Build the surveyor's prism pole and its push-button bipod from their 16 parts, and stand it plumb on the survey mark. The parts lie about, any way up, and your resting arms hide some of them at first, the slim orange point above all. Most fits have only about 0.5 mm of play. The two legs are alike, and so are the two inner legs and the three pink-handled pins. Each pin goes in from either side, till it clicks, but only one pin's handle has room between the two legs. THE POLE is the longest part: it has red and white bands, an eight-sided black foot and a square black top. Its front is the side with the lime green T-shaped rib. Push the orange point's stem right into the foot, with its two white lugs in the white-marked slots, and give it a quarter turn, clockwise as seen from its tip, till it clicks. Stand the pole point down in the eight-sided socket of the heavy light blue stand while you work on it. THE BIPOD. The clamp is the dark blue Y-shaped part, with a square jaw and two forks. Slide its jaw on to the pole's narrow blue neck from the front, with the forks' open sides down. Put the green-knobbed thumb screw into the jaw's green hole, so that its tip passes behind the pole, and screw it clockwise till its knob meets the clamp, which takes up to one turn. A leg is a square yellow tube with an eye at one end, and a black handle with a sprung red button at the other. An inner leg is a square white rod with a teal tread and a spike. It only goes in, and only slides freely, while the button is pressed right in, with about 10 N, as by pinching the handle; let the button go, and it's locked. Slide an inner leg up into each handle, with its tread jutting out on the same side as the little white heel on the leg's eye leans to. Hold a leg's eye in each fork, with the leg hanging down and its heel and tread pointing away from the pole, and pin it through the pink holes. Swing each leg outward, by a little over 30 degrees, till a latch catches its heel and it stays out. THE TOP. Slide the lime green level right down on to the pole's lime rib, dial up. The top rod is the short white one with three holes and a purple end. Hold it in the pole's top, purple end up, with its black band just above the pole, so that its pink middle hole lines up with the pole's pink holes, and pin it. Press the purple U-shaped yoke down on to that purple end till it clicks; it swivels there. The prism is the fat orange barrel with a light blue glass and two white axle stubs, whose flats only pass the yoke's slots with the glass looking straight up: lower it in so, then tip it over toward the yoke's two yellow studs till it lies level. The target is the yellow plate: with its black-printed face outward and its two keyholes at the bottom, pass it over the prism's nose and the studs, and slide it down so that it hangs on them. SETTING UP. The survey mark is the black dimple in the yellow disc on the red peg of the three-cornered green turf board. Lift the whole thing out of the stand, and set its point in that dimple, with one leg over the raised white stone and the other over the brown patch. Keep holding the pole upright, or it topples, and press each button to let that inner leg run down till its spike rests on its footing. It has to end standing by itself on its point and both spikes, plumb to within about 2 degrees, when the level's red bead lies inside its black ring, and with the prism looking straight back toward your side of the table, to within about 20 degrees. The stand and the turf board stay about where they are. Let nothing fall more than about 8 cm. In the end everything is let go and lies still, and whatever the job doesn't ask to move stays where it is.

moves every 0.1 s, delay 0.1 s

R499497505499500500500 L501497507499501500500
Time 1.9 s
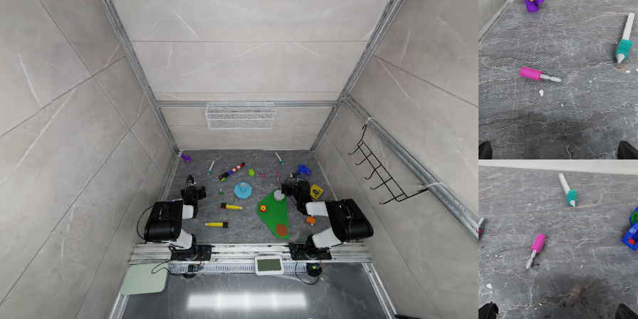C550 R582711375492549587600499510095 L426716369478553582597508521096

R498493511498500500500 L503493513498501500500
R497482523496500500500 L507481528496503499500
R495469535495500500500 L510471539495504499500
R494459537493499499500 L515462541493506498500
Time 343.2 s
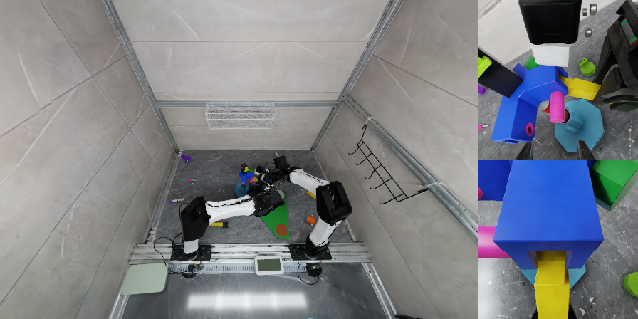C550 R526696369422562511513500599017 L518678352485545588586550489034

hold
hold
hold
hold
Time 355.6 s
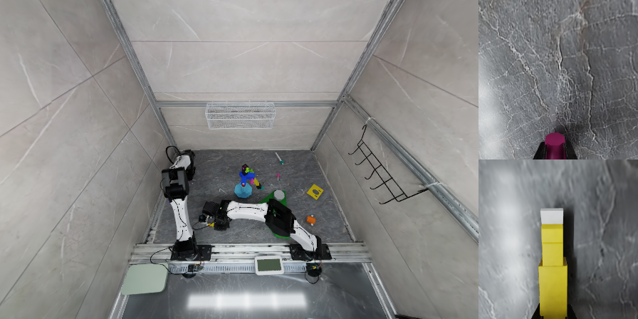C550 R472725313481598499501501600017 L410725390475597501510502600013

R537457517505492508490 L547469497503497500490
R531464518506492509490 L547471498505496500490
R528468509505494508490 L546473497505495500490
R525469499504495508490 L543477494504494500490
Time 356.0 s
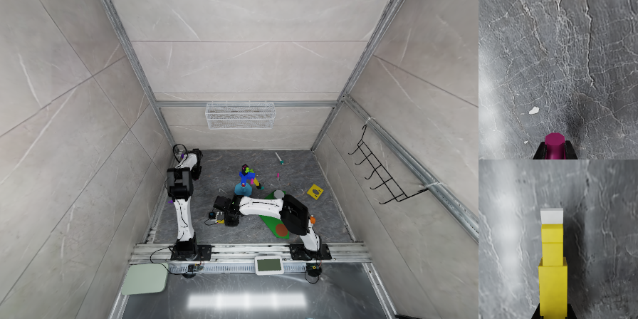C550 R487718317480598500495499600017 L424721389476597500509502600013

R524468493503497507490 L541480492503493500490
R524465488502499506490 L543482491503494500490
R523464485501501505490 L543481491503494500490
R526465481500503504490 L543481491502493500490
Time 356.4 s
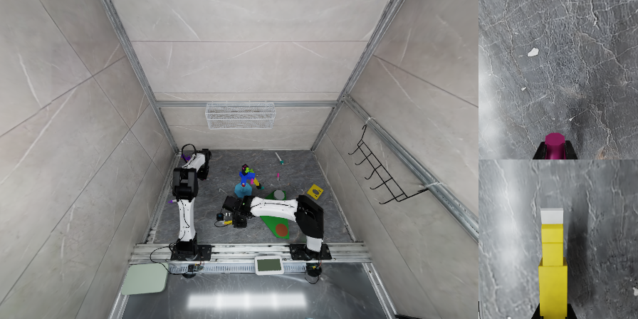C550 R497713313478598500494498600017 L437721388476597500506501600013

R519473486500503503490 L530481493502494500490
R520475484500503502490 L525484495503495500490
R519478484499504501490 L520488496503495500490
R522479483499504500490 L520490496502496500490
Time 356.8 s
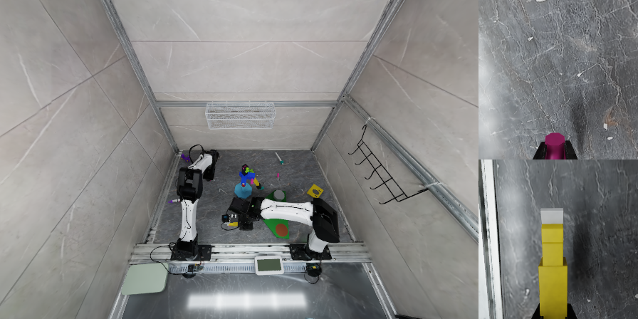C550 R503708308477597500496499600017 L445721387476597500503501600013

R520478485500504501490 L520491496502497500490
R514480490500503501490 L516491496
R513483493500503501490 L512496496
R510485495 L508499497
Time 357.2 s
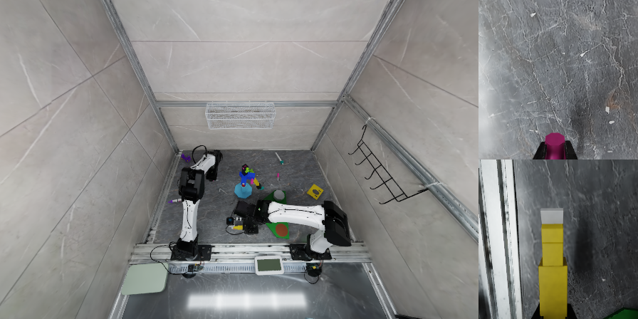C550 R509705304478598499499501600017 L450721386476597501501499600013

R511486494 L508502497
R509485494501502501490 L508504497
R507485495 L508505498
R505486497 L507506498
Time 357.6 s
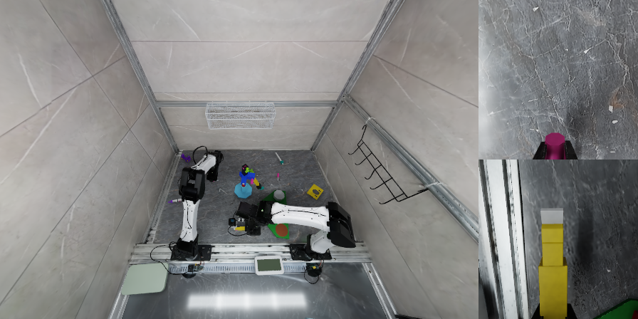C550 R511704302479598499501502600017 L451722386476597501500499600013

R504488499 L506507499
R503489500 L506507498
R502489501 L506505498
R502488501 L506503498
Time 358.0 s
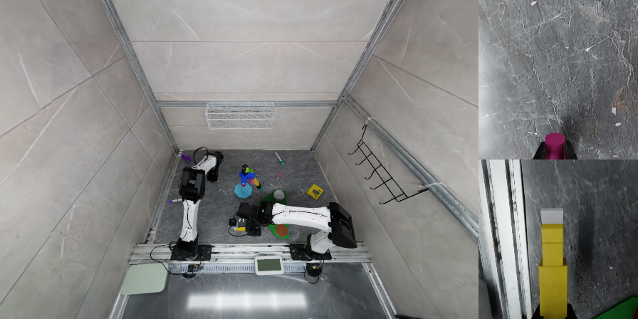C550 R512704301479598498501502600017 L451723386476597501500499600013

R502488501 L506501498
R501489501 L506501498
R500492501 L505501497
R499496501 L503501498
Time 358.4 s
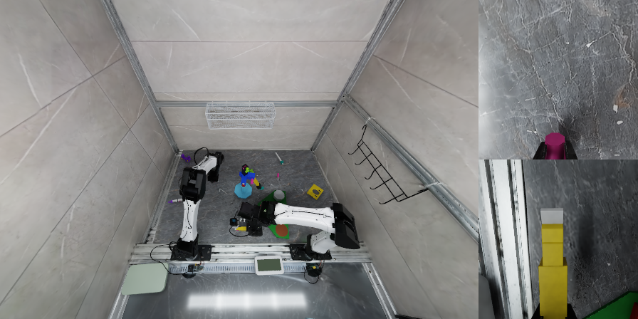C550 R513702301478598500502501600017 L452724386476597501500499600013

R498498502
R497498502
R497498501
R497498501
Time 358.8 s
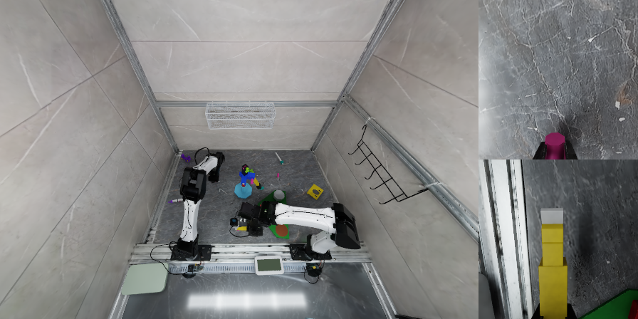C550 R513701301479598500502500600017 L453724386476597501500499600013

R497498501
R497498501
R498499501
hold
hold
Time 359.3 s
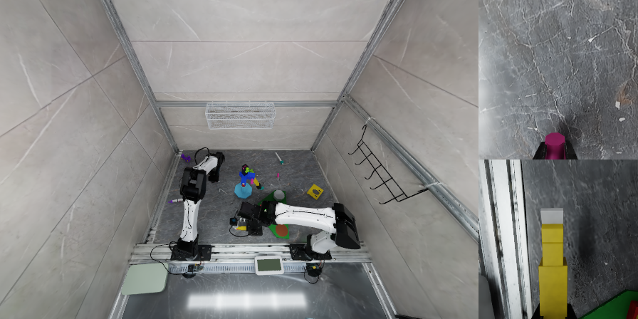C550 R512701302478598500502500600017 L452724385476597501500499600013

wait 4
L500502500
L500504500
L500507500
L500509500
L500509502
L500509504
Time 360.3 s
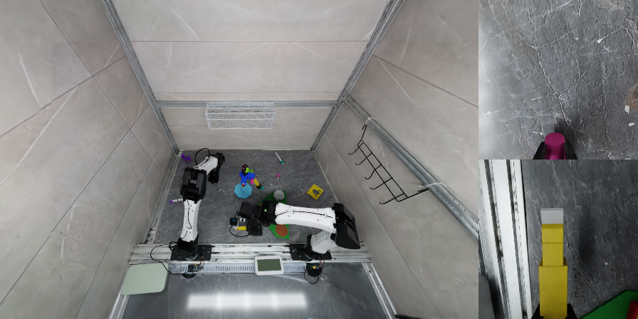C550 R512701302478598500502500600017 L452726384475597499500501600013

L500506505
L500504504
L500502504
L500501504
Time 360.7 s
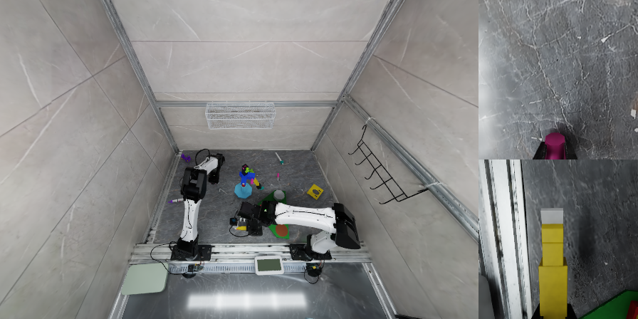C550 R512701302478598500502500600017 L452727384475597499500501600013

L500501504
L500501504
L500501504
L500500500500500500490
hold
L500499500
L500498500
L500497500
L500497500
L500495499
L501493499
L501493499500500500540
L501493499500500500540
L501493499500500500532
L501493499500500500505
L501493499
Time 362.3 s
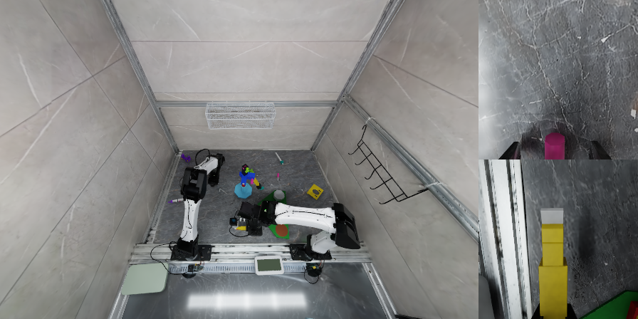C550 R512701302478598500502500600017 L452727384475597499500501600055

L501493499
L501493499
L501494500
R501497503499502502490 L502492502
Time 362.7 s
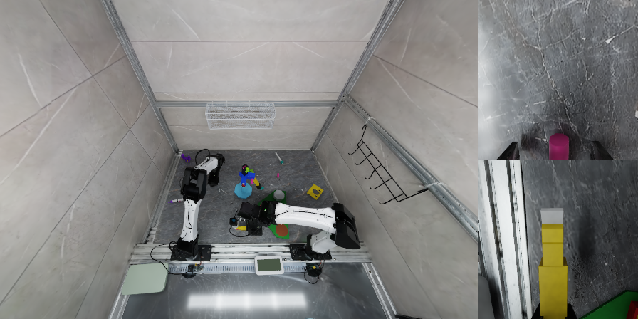C550 R512701302478598500502500600017 L452727384475597498499502600055

R502494507498505503490 L502490503
R504486515496510507490 L503486503
R507478523495515510490 L504484502
R508470527493518513490 L506477501
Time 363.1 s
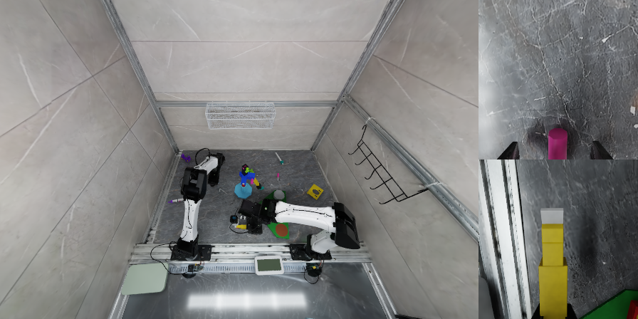C550 R513700304476597499507502600017 L453725384475597498499502600055

R508465527493519515490 L507472501
R508465526492519516490 L508468500502504497500
R507464526491519517490 L509467499503507496500
R506461527491519518490 L509469498505512493513
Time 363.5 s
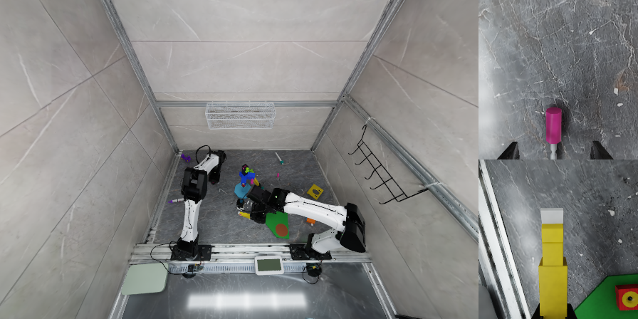C550 R517692316463593500530512595017 L455718385476597499501501600055

R505459528491518518490 L511472500507517490513
R504458528492518519490 L512477500508521489507
R505458527492517519490 L513482503510523488500
R503469515494511515490 L511490507509518491500
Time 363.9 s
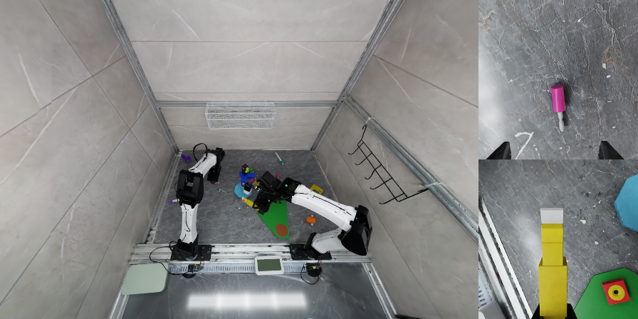C550 R520683327449586502547525585017 L458710382485599507517495598067

R502467516495511515490 L510490510510518491500
R503464519495512517490 L510489512512519491500
R501466517496510515490 L508490510510515493500
R503462522497512516490 L509485511512517493500
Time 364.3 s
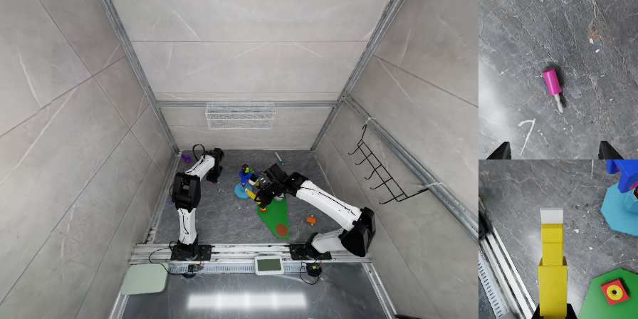C550 R522678333442581504554535577017 L460709382493599513530490595067

R502460523497511518490 L509484512514518493500
R501464519498509516490 L507487510512516494500
R503462524498511517490 L507485511514516494500
R502460524497511518490 L508484514515517493500
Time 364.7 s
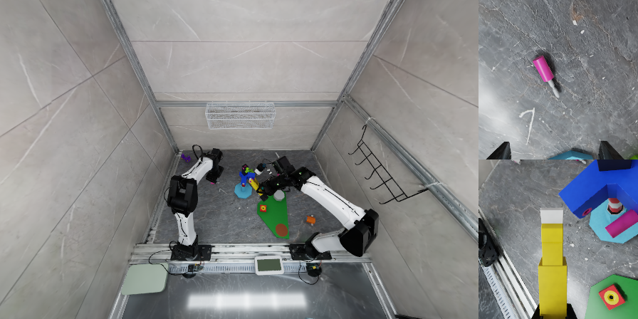C550 R524670341433574509559546566017 L463705381501598521545481587067

R501463521498509516490 L506487512514515494500
R503462526498510517490 L507485514515516494500
R502462527498509518490 L507484515517517495500
R502466526498509516490 L507484514516516495500
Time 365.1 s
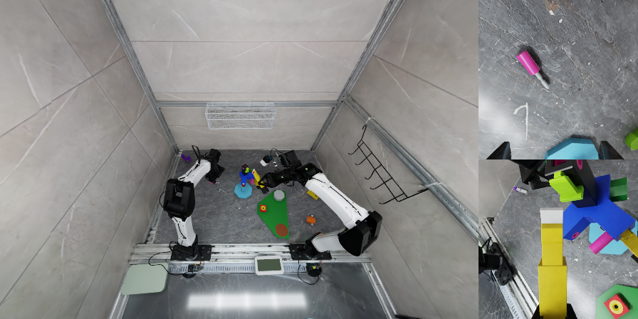C550 R526662347426566515560555558017 L465703381508596526554473580067

R503463529498509517490 L507482515517516496500
R503461529499509518490 L507481516518517496500
R503461529499508517490 L507482515518516496500
R504459530500508517490 L506482515518516496500
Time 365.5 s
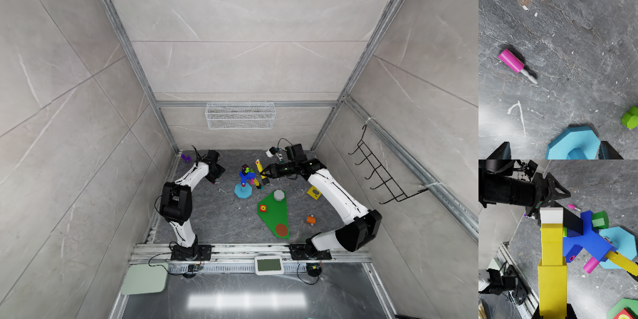C550 R529654357421557522559565548017 L467701381516593533564465568067

R504457531500508518490 L507481516519516497500
R505457532501508518490 L507480516519515497500
R507456533501508518490 L508480516520515497500
R506454533502507518490 L507479516520515497500
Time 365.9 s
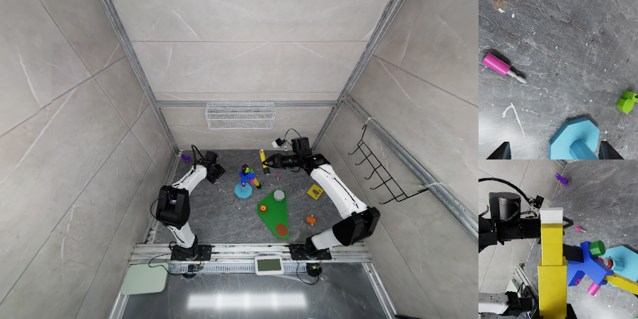C550 R532645368416545530554575538017 L469699381523589539573457554067

R507453534502507518490 L507478517521515497500
R504462523503504514490 L505480517518512498500
R501465526501503514490 L506478517520514498500
R497466530499503515490 L508476516523516498500
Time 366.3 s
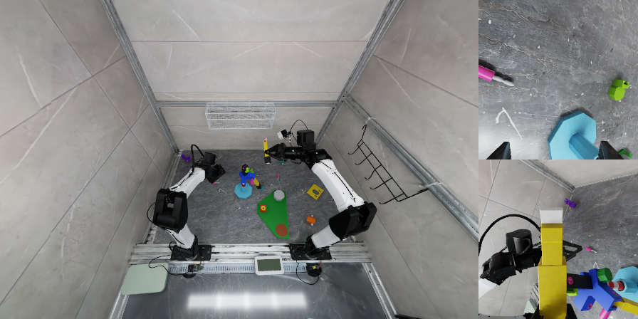C550 R533637377413535536546583532017 L470697381529585544578452541067

R486479532495502515490 L508475515525518499500
R479492527492500513490 L509472516526518499500
R477499518492498511490 L508472518525516499500
R476498512493497509490 L507474517523513499500
